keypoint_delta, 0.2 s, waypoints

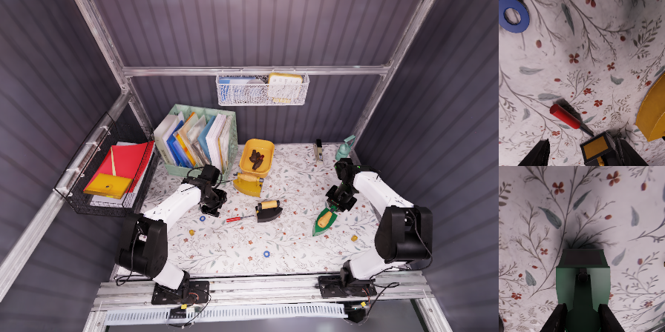R 358 781 407, 0 100 0, 72 0 -70, 24. L -126 787 414, 24 95 18, 30 -25 92, 54. Camera 883, 0 78 63, 100 0 0

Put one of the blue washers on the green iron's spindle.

R498500500507500491494500505 L414529510453527468500490447
